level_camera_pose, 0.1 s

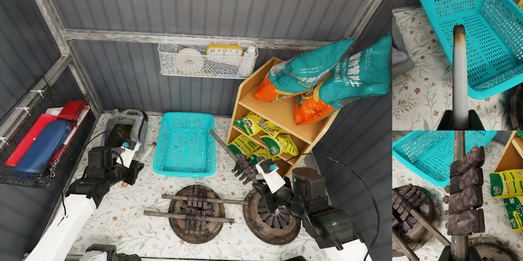R 216 625 272, -44 63 64, 82 -1 57, 16. L -204 684 375, 40 63 66, 88 -9 -46, 14. Camera 871, 2 78 62, 100 -2 0
R554656318456563564582499557016 L449671344540563566588491454014

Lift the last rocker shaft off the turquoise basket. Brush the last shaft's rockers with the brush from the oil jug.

R557661313454566560580501560000 L443673351531572562592492463000
